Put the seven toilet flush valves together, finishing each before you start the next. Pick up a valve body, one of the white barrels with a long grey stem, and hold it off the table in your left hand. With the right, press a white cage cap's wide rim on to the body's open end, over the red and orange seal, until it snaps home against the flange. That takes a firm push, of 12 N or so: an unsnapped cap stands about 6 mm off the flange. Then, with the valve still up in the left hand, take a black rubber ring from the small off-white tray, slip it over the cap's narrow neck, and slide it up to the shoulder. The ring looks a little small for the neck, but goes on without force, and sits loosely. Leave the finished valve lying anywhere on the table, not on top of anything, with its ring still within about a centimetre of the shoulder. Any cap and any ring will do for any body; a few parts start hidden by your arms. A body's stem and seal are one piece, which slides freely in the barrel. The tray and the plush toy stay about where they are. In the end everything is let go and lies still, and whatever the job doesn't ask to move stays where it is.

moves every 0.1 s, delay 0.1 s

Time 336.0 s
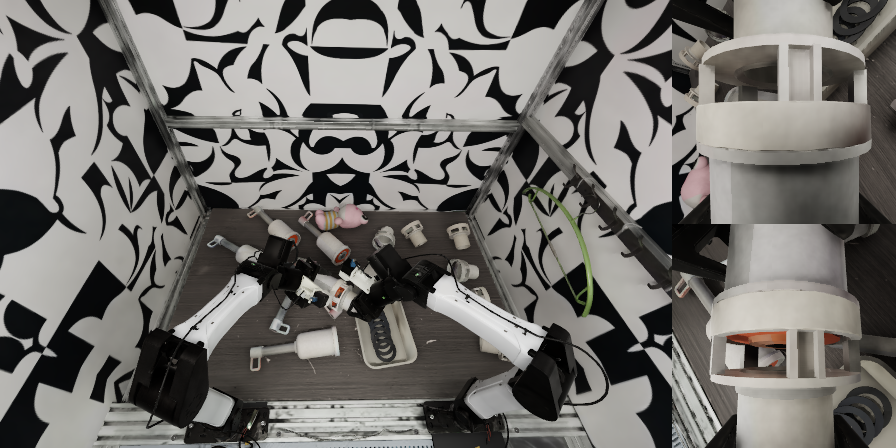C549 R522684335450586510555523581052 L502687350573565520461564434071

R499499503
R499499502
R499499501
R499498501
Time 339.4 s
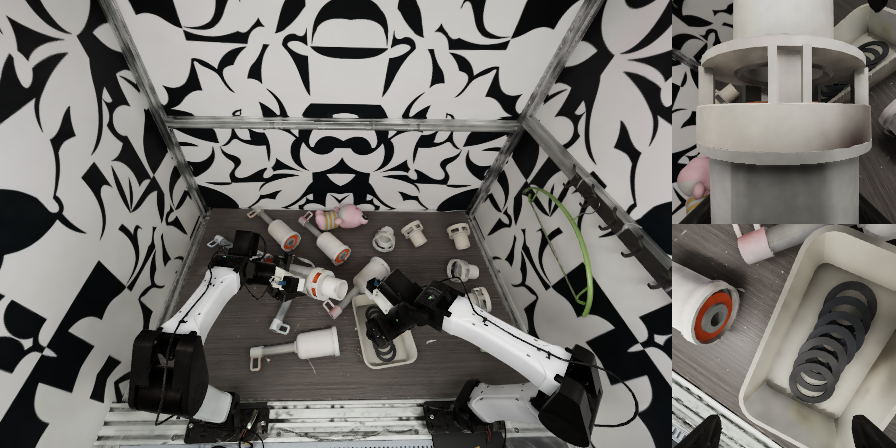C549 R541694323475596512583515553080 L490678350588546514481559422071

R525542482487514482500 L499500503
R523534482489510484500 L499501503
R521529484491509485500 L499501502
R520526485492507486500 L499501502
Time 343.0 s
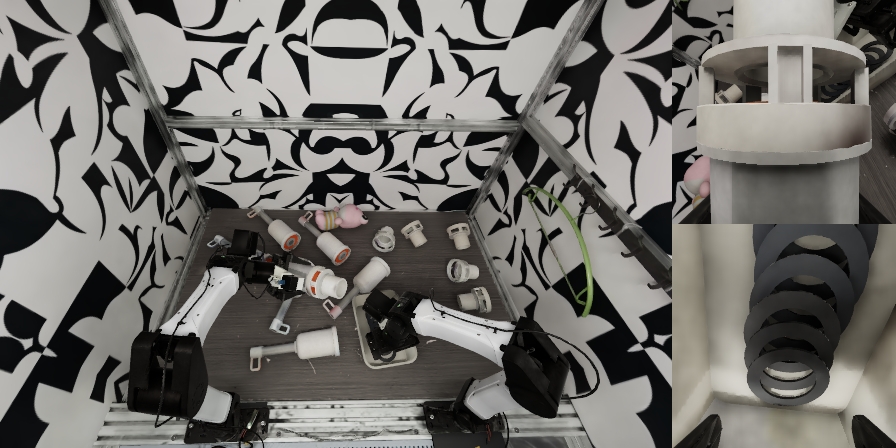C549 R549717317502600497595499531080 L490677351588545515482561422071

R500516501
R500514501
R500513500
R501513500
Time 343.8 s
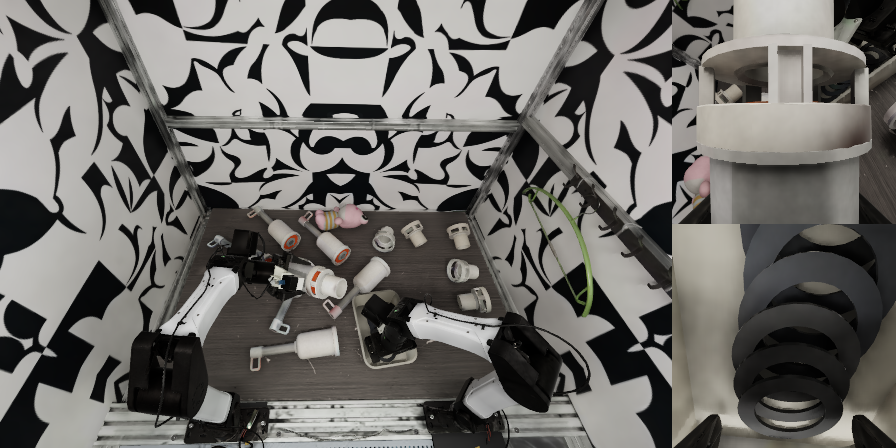C549 R549723317501600498595499531080 L490677351588546515482561422071

R503505499
R503504498
R504504498
R503503498
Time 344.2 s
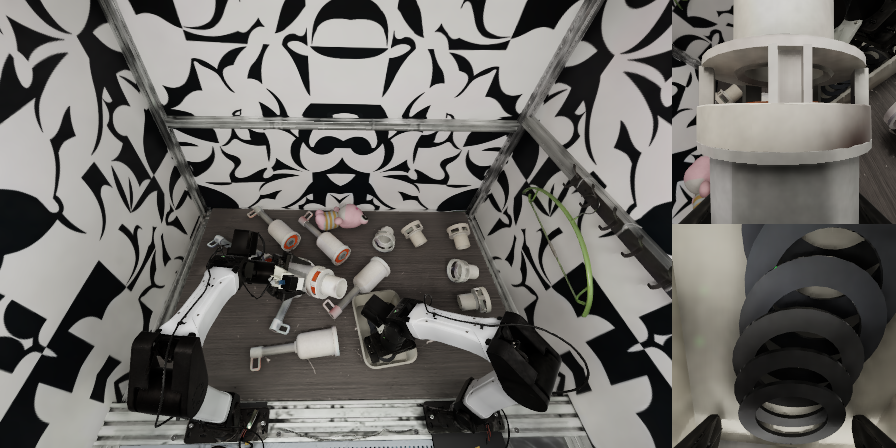C549 R549724317501600498595499531080 L490677351588546515482561422071

R502502500
hold
hold
hold
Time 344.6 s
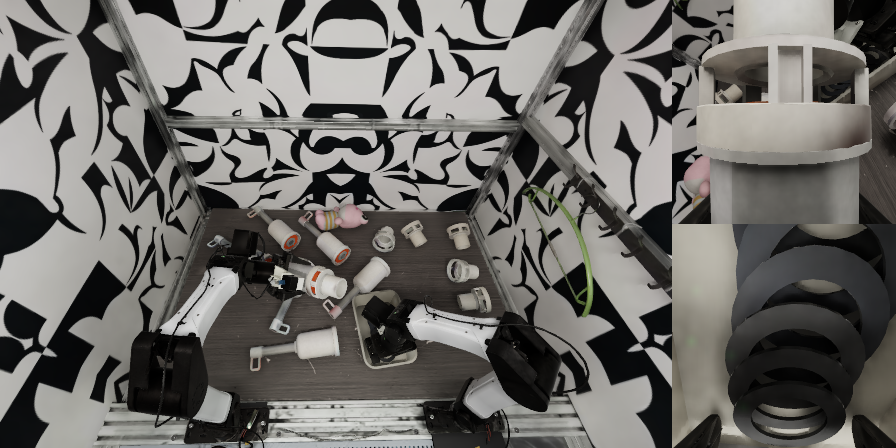C549 R549724317501600498595499531080 L490677351588546515482561422071

hold
R501500500500500500477
R501500500500500500477
R500500500500500500488
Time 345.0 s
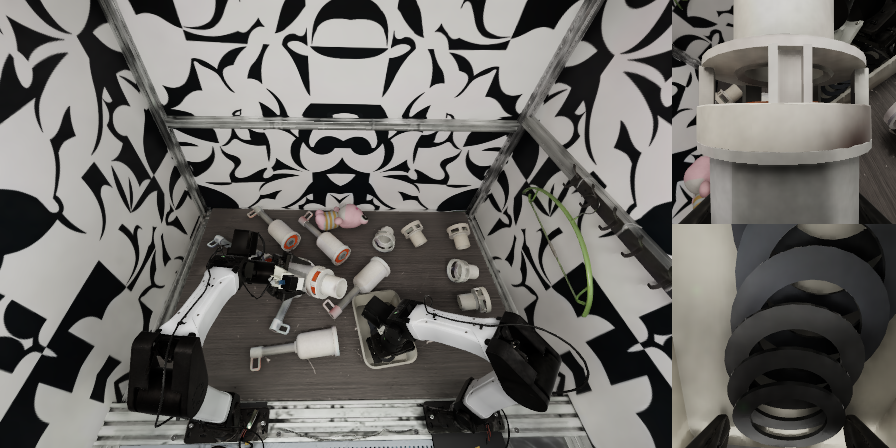C549 R549725317502600498595499531067 L490677351588546515482561422071

R500499500500500500494
R500499500500500500494
R500499500500500500494
R500480500500500500504
R500462500
R497443502504496504500
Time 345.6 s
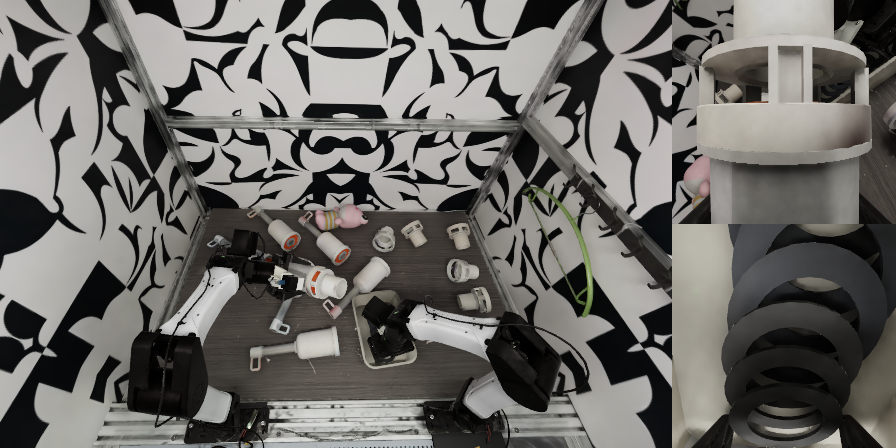C549 R549724316502600497595499531064 L490677351588546515482560422071

R494433504508491508500
R493433502511486510500
R492437501512482509500
R488441503513480509500
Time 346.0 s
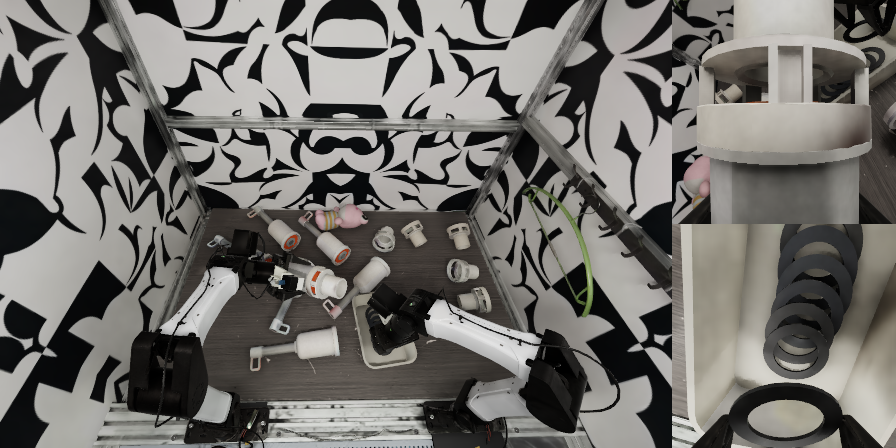C549 R547705319493600507593504536064 L490677351588546515482560422071

R483441504515478509500
R479441506516478510500
R476440507516478511500
R473441509516478512500
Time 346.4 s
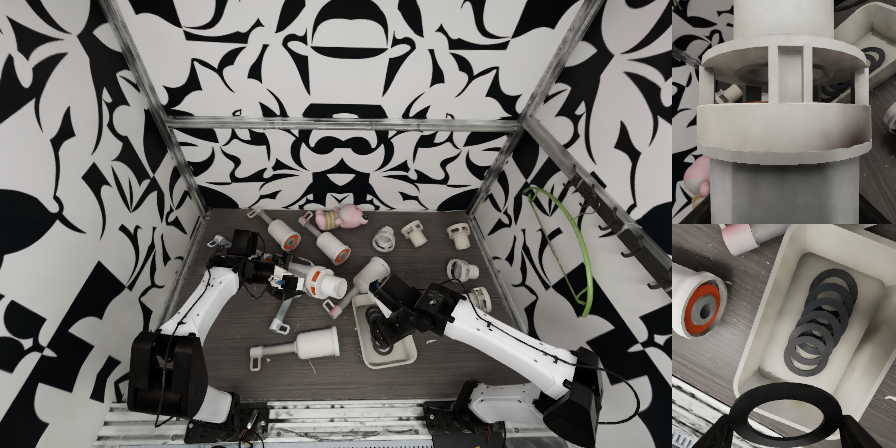C549 R542688321481597518585507552064 L490677351588546515482560422071

R471441510517477512500
R467442511517477513500
R464443511517476514500
R457449514517476514500
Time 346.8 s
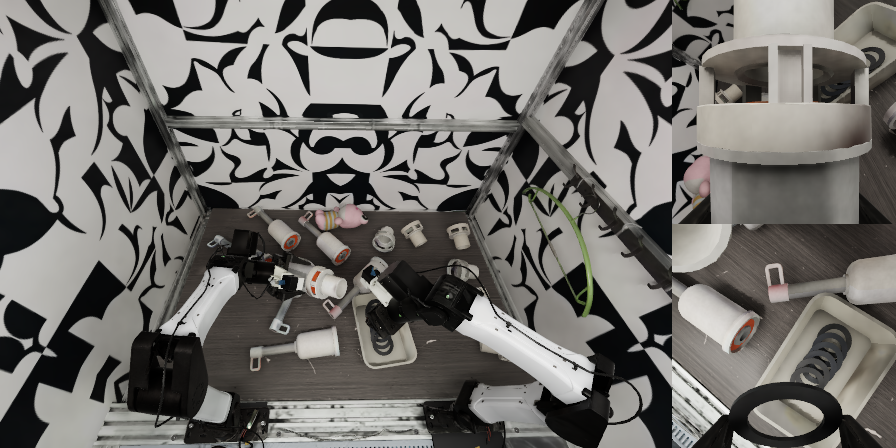C549 R535672325468590528573505568064 L490677351588546515482560422071

R449456518517476515500
R453471516514480512500
R461480512511485511500
R470484508508489509500
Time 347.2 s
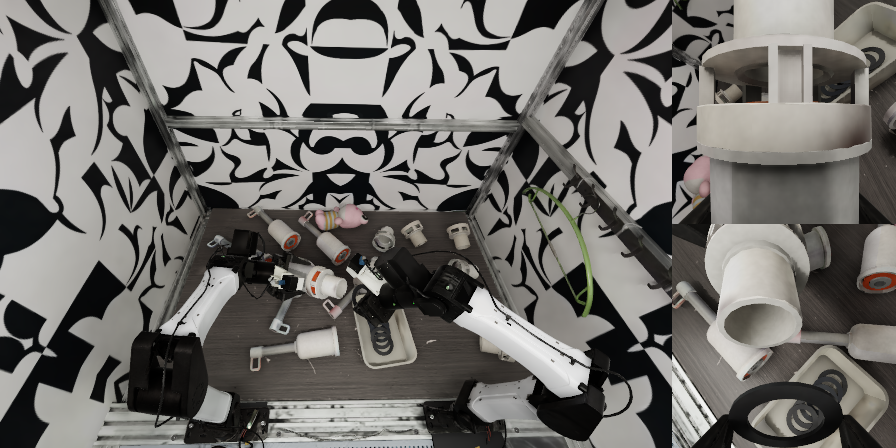C549 R525664331456584532560502580064 L490677351588546515482560422071

R473484506507491509500
R475486505505492508500
R476487504505493508500
R476486504505493508500
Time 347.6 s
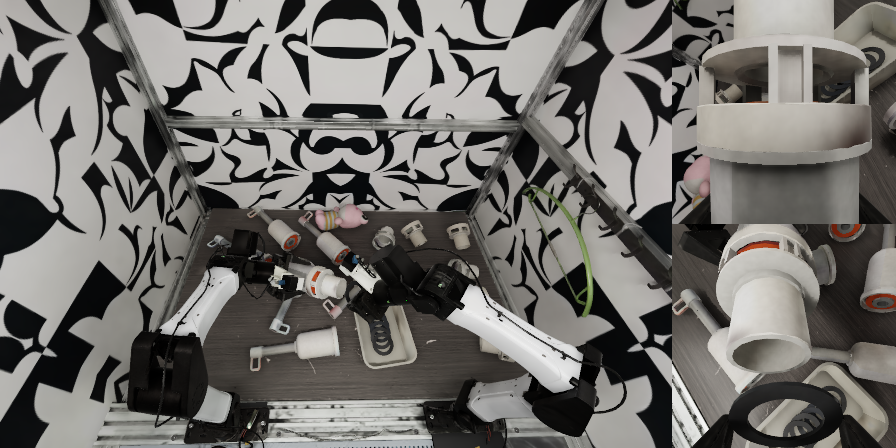C549 R521664333453582532557500582064 L490677351588546515482560422071

R478486504505494508500
R480486502504494507500
R482486500504494507500
R484486499503494507500
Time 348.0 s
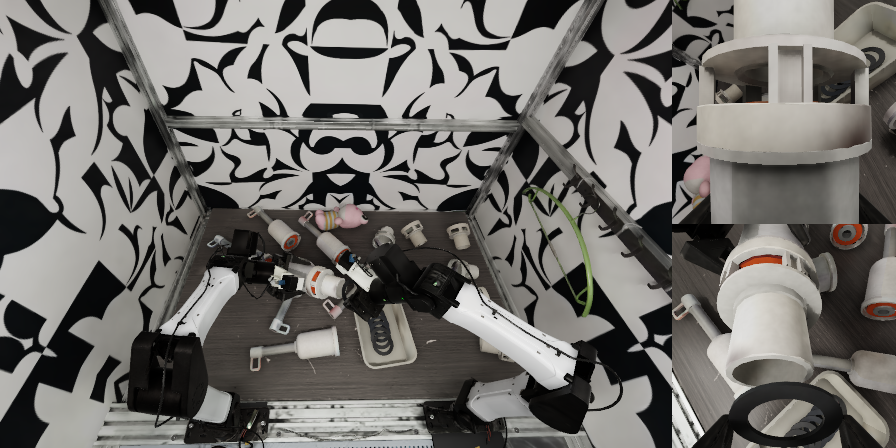C549 R519665334451581533556500583064 L490677351588546515482560422071

R485485499503495507500
R485486499503495507500
R487487499503496506500
R490489500503497504500
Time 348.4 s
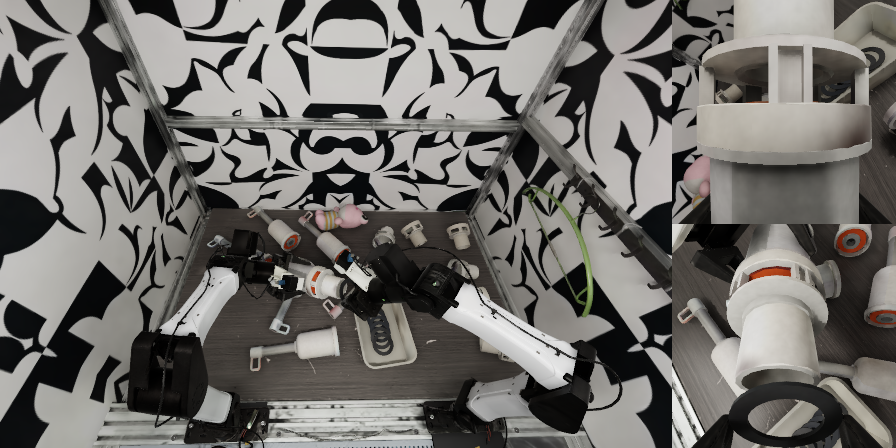C549 R517663334448579532553501585064 L490677351588546515482560422071

R495493500502498502500
R498497501
hold
R501502500
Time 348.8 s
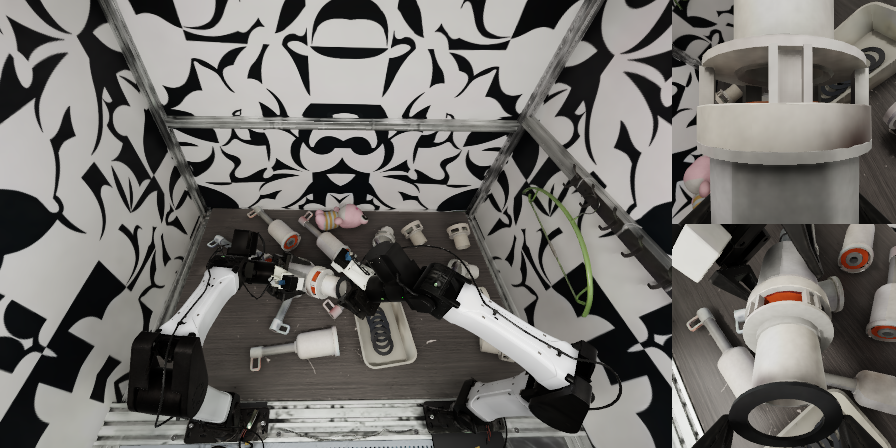C549 R515661334444576533551500586064 L490677351588546515482560422071

hold
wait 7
R502501500499501500490 L502499498
L504498496
L506496495
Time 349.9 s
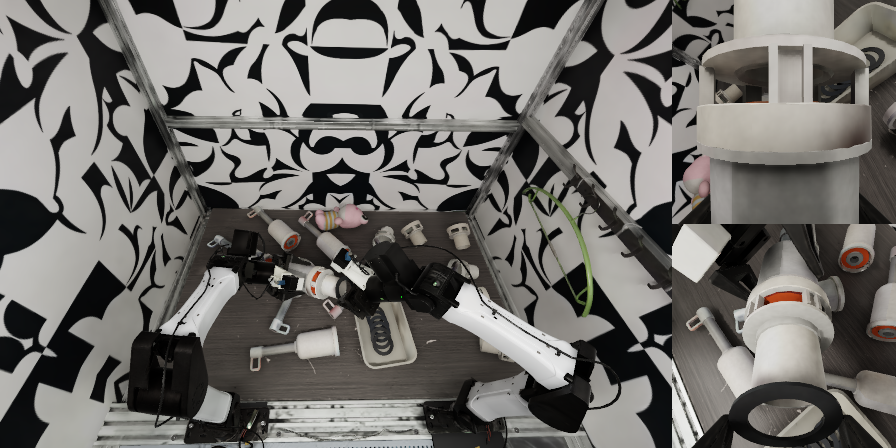C549 R515661334444576533551500586064 L490678351588546515482560422071

L507493495
L507490496
L506488497503499500490
R501502499498501500490 L504487499504499500490
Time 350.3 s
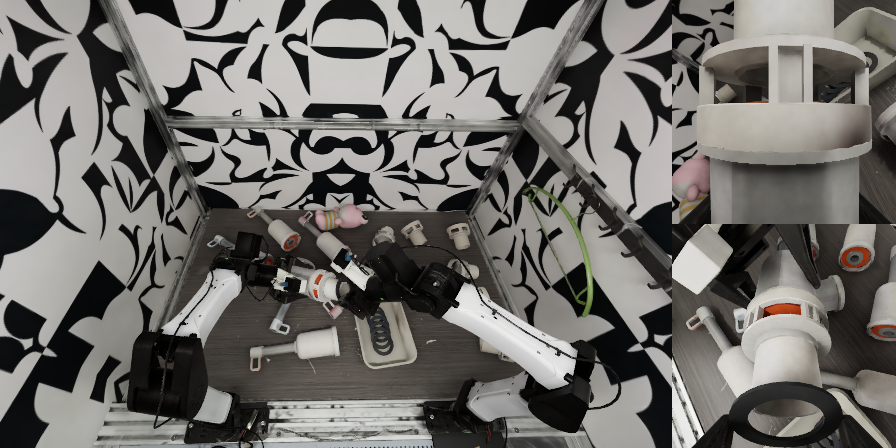C549 R515661334445577533551500586064 L492679349588547513481557420071

R500504499495502500490 L502488500504499500490
R500507499492503502490 L501489501504499500490
R499508499488505504490 L500489501505500499490
R498509500487506508490 L500489501505500499490
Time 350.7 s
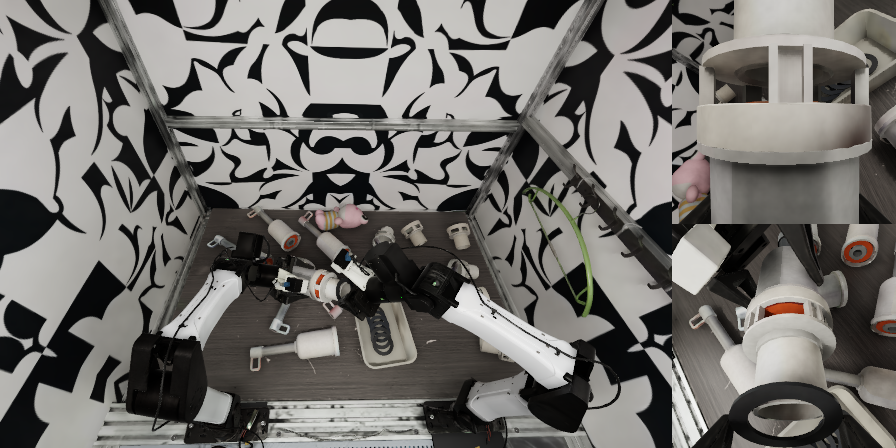C549 R515662333445578530552504585064 L492679349587547513481557420071

R498510500487507511490 L501489501505500499490
R496510500491508515490 L501490500504500499490
R494504500495509520490 L501493501503500500490
R493499500499510522490 L502492499502501498490
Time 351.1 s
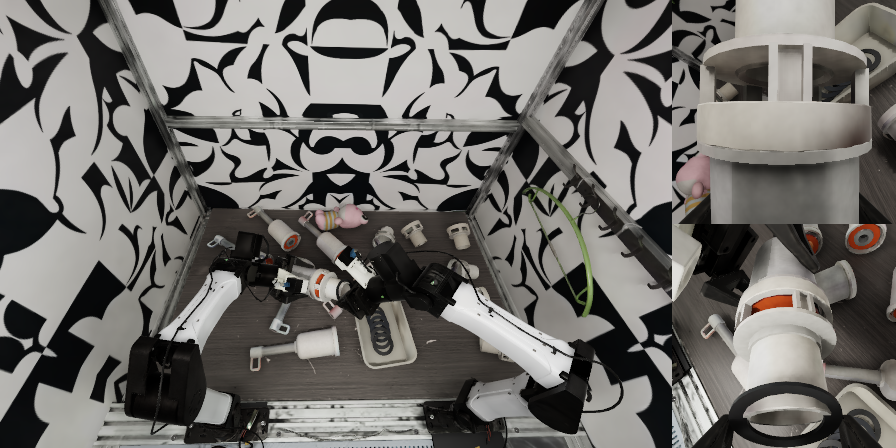C549 R515665334440575527558518580064 L492678349586548515481558421071

R491497502501510523490 L502492499502501498490
R489497504503509521490 L502493500
R487497506504508519490 L502495500
R485499509504506513490 L502496500
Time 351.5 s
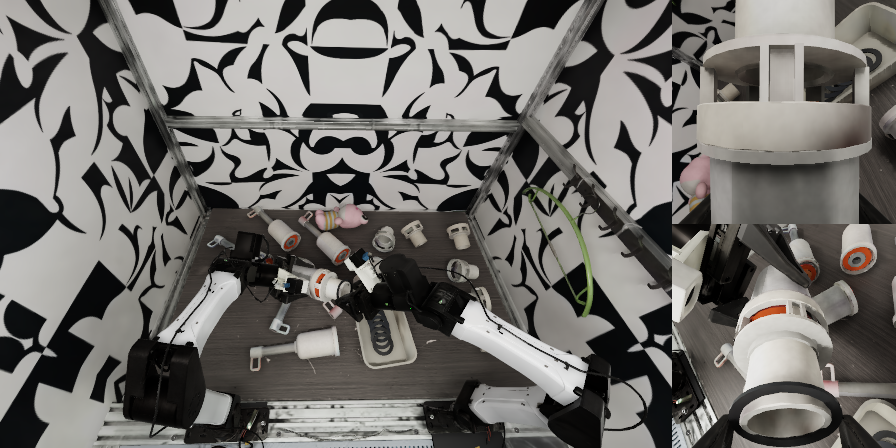C549 R514665334429561535561528574064 L492677349586548516481560422071

R483500509503504508490 L501497500
R487500507503502505490 L501497499
R488503507502501503490
R489504507
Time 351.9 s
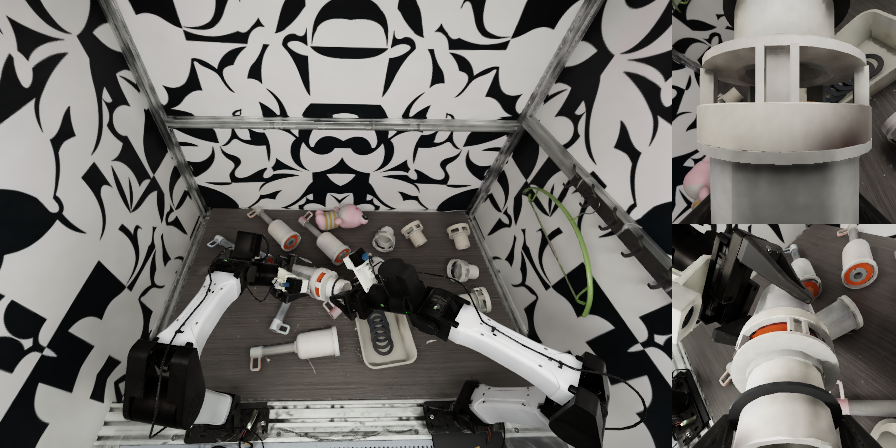C549 R511665336426555538561532573064 L493676349588546515482560422071

R489505507 L499502501
R490504506 L499502501
R490504506
R490504506
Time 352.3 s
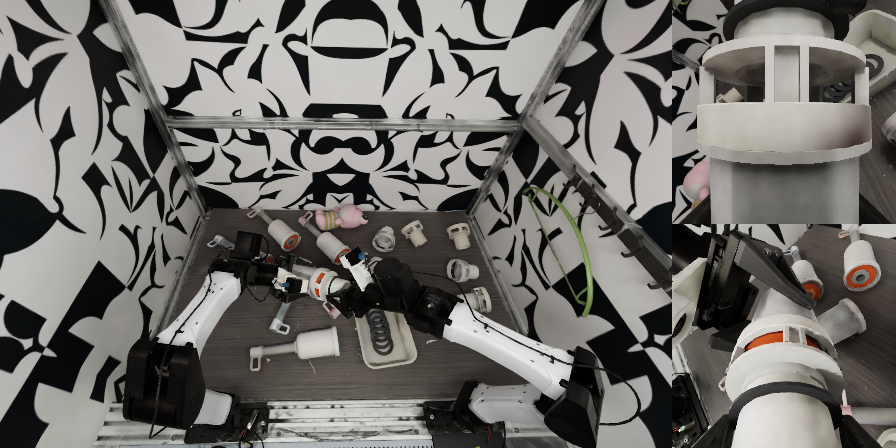C549 R509666337425555538561532573064 L492676349588546515482560422071

R490504506
R492503505
R494501503
R495500502
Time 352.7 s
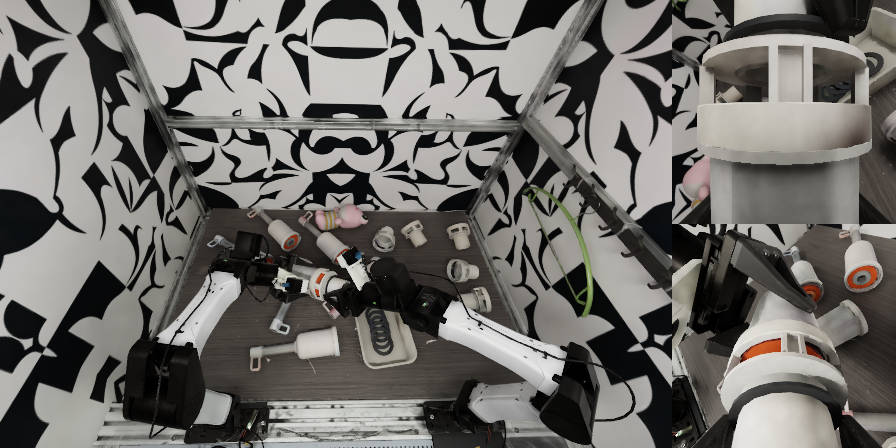C549 R507667338425554538561532573064 L492676349587546515482560422071

R496500502
R496500502
R496500502
R496500502
R497500501
R498500501
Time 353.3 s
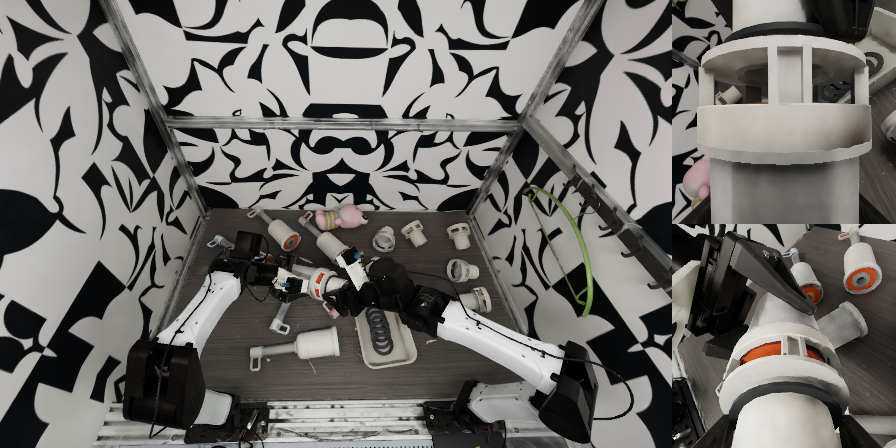C549 R507667338425554539561532572064 L492676349587547516482560422071

hold
hold
hold
R499500500500500500517
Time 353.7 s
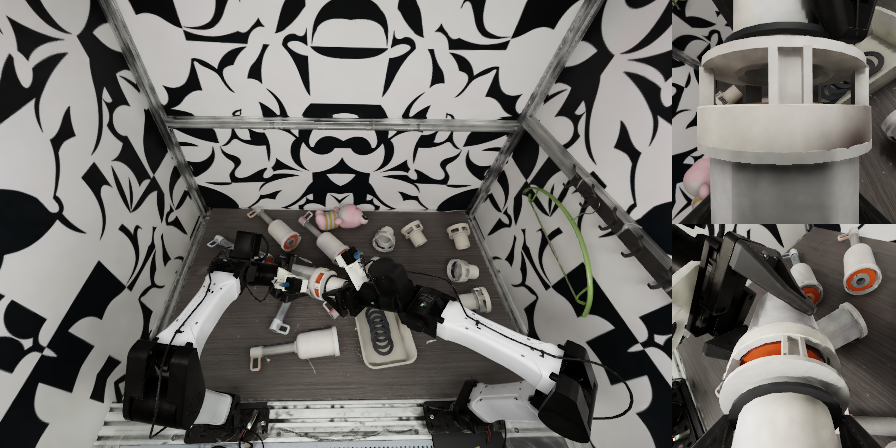C549 R506667339426554539561532572064 L492676349587547516482560422071

R499500500500500500517
R500499500500500500513
R502496500
R502494500 L499501501
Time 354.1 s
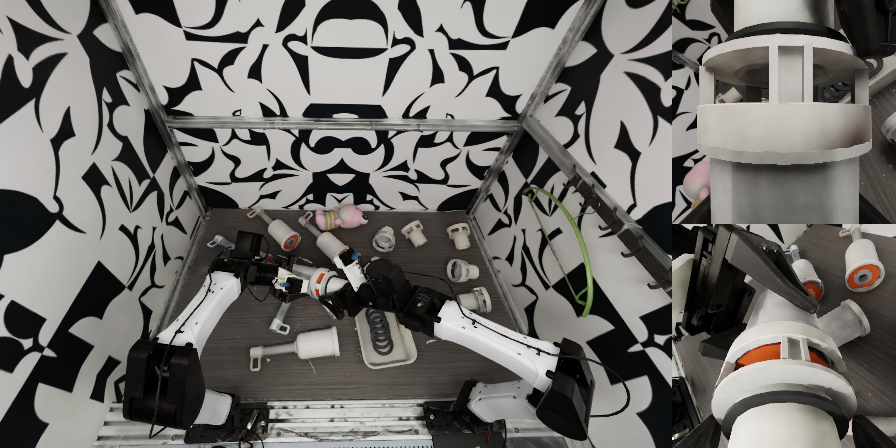C549 R506669338426555539561532573080 L493676349587546515482560422071

R502494500
R514489493
R526483486
R534481482
R542489488500501498500 L491505506499498500490
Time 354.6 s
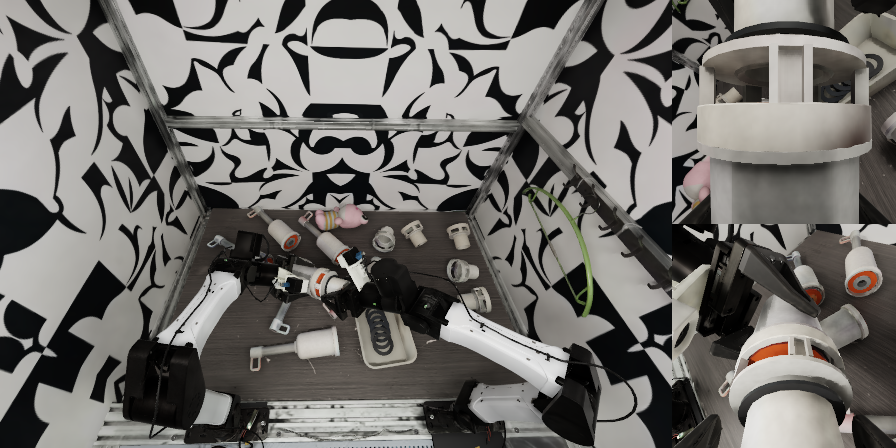C549 R508663336424551540560532573080 L493676349587546515482560422071

R547504498497502494500 L482509510497495500490
R546516503495502491500 L477512513496494500490
R540523510495501490500 L474514511494491500490
R535525516496500490500 L475513507493490500490
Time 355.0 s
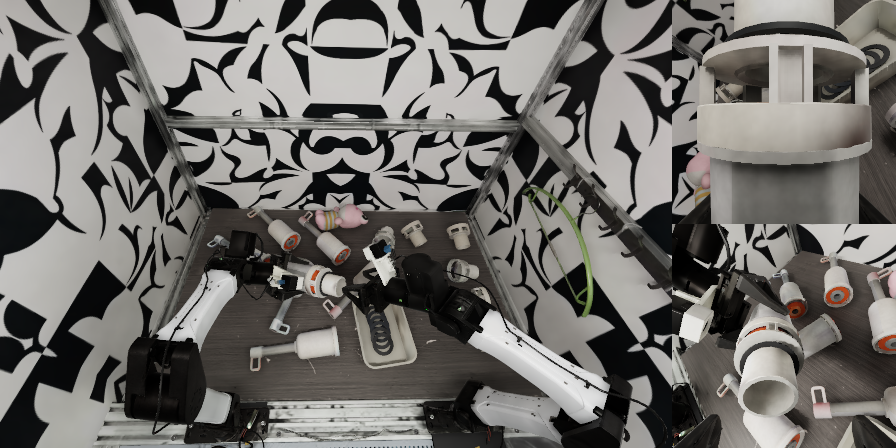C549 R521656338426549546564531570080 L488677352587546519485560421071

R533525522497499491500 L475512504492488499490
R524522516497498493500 L480512501492489499490
R520523517497497493500 L480513498491488499490
R520522519497497494500 L478510498492487500490
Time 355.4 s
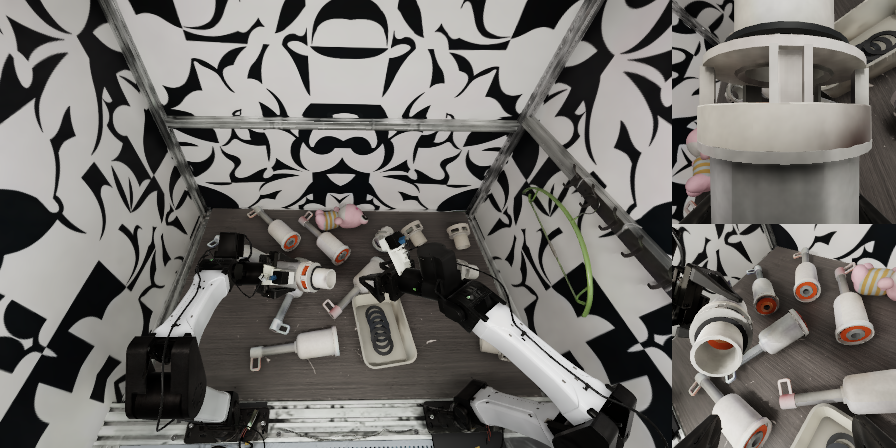C549 R532659347431553549569528567080 L481680354585547525494555417071

R525522527497499494500 L473509499492485500490
R520517520498498495500 L477509500493487501490
R518514520499497495500 L477512499492486501490
R519513521499497496500 L476514498491486502490
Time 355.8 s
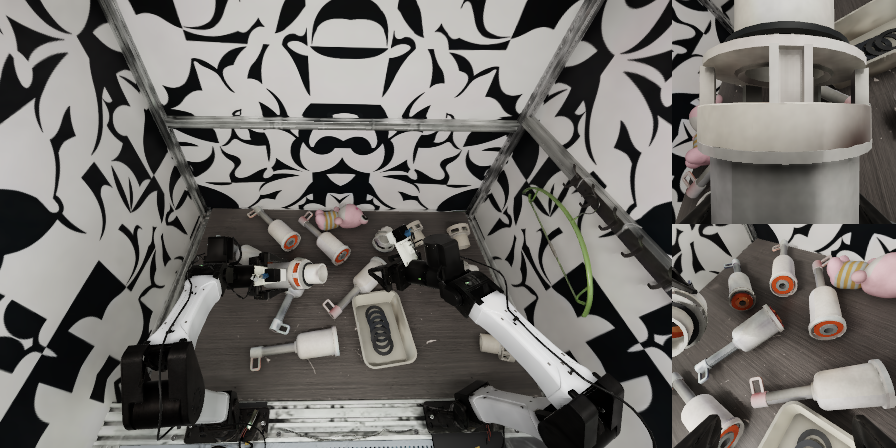C549 R539665356436557551573525564080 L475680355582547532505550414071

R524515528499499495500 L471515498490484502490
R519516521499499496500 L475512498492486502490
R518516520499498496500 L476513497491486502490
R519515522500498497500 L475515495491485502490
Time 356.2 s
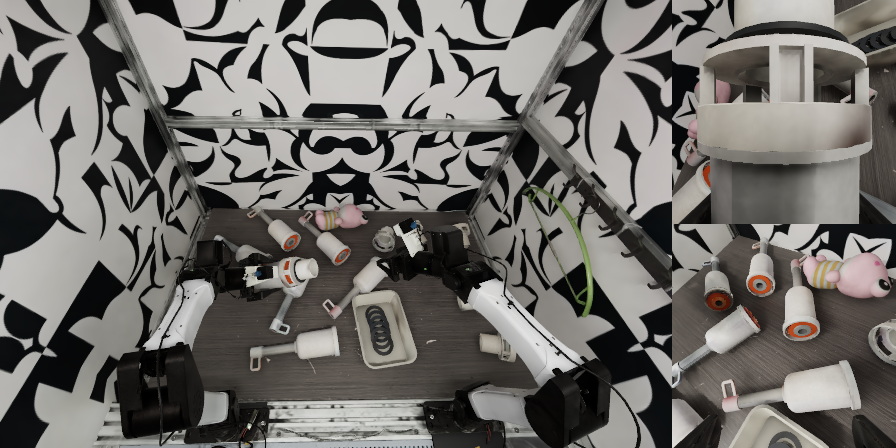C549 R546668365440560553576522562080 L468682355578549539515545412071

R524516529500499496500 L471515495490483502490
R519514523500499497500 L476515495491486502490
R518513523501498497500 L476514496491486502490
R519512524501498498500 L475515495490485502490
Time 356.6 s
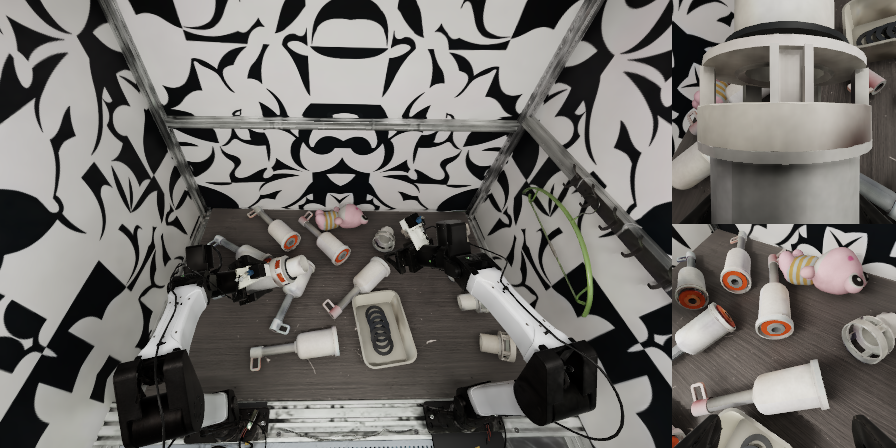C549 R554672373444562554578519559080 L461684355573551545526540412071

R524514530502500497500 L471516494489483502490
R520514524 L476515493490486502490
R519515522501499497500 L476515493490486501490
R521515525501499497500 L475517492490485501490
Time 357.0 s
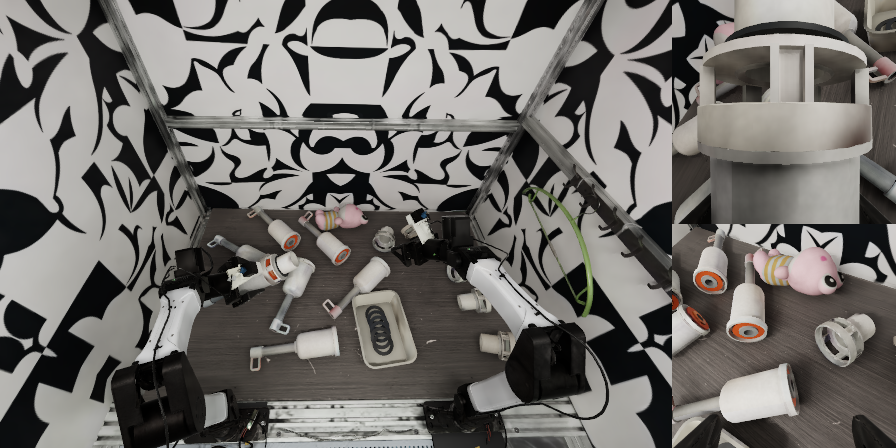C549 R561676382447564556581516557080 L454685355567554551537535414071

R526516530501500497500 L472518491489483501490
R521516523 L477516492490486501490
R521518521500499498500 L477515492490486501490
R521518522501499498500 L475516492490485501490
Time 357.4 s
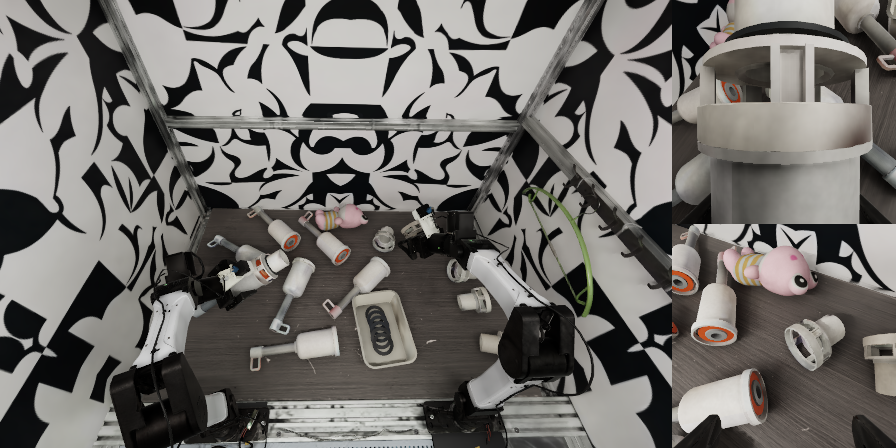C549 R568681390452565559583513554080 L448687355560558555548529417071

R526520528501500497500 L471517491489483502490
R522519522 L476516491490486502490
R521521521500500498500 L477516491490486501490
R522521521500500498500 L476517490490485501490
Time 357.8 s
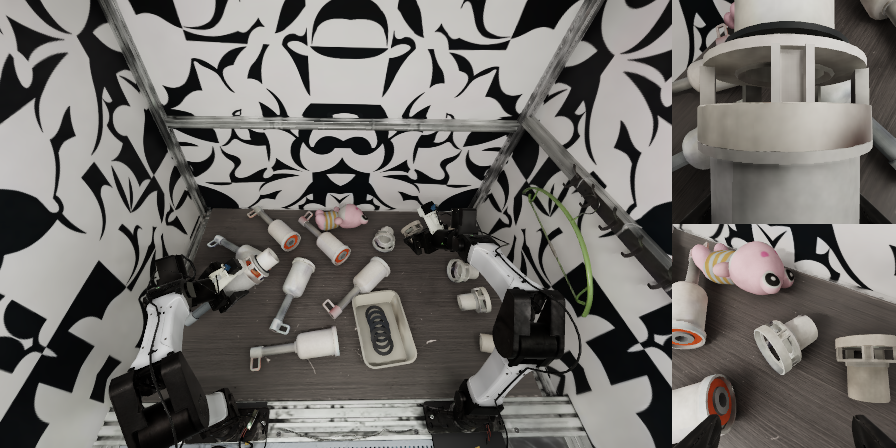C549 R576685398455566561585510552080 L441689354553561558558524422071

R527524526501501497500 L472518490489483501490
R523522521 L477517490490486501490
R523525519500500497500 L476517490490485501490
R524527519500501497500 L475518490489485501490
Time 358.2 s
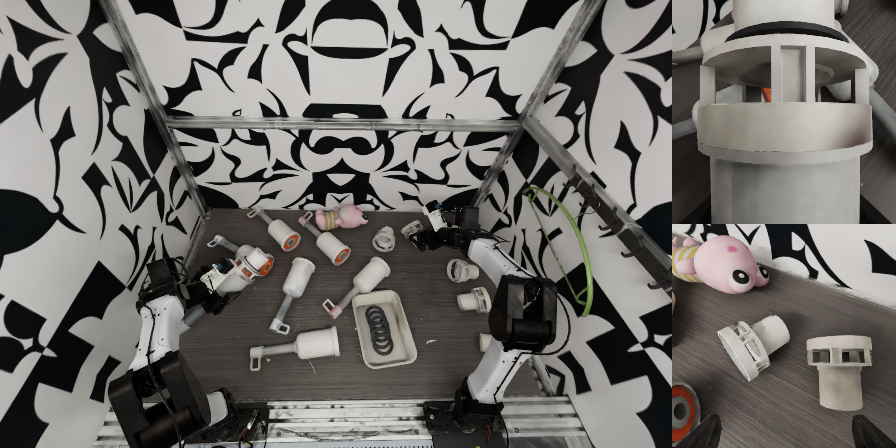C549 R583691406458566563586507550080 L434691353546565561567519428071

R528530523500501496500 L471520489488483501490
R524528517500501497500 L477519490490486501490
R520533516499502497500 L472521490488483501490
R516537515500502496500 L467525489487480500490
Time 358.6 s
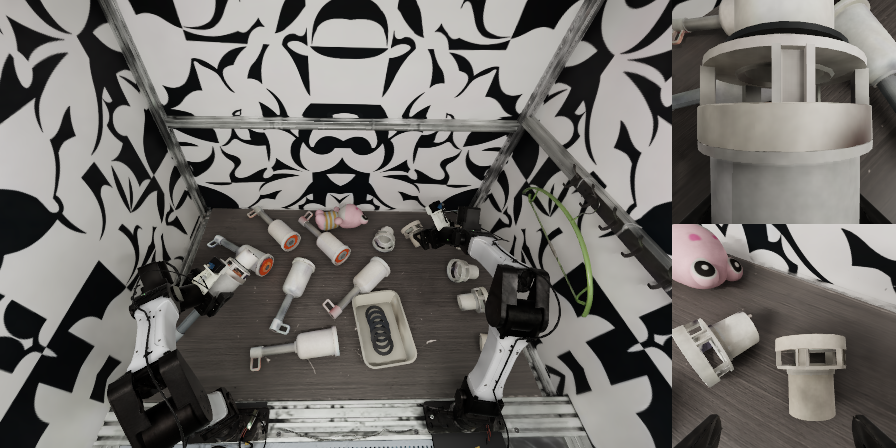C549 R590698412462566564588505548080 L428693352538568562575516436071

R512532513500501497500 L470524490488482500490
R510525507 L466527489487480501490
R508513502 L463528490486478501490
R507506501 L458533489485475501490
